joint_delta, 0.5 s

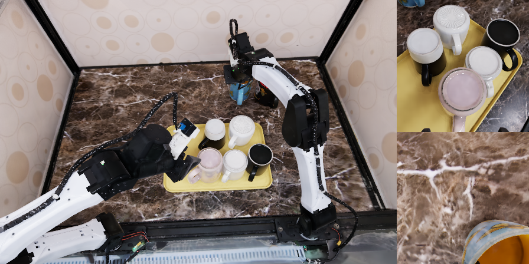R joints 20 132 120 -45 5 12, 552 -123 115, 53 10 -84, 12 -99 -4, 10. L joints -55 57 54 -38 1 -7, 173 50 230, 42 -64 -65, -78 -62 10, 49. Camera -111 33 837, 51 -1 -86, -5 -100 -2

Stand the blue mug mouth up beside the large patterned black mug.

R492490459534485475490 L488538536385495573501
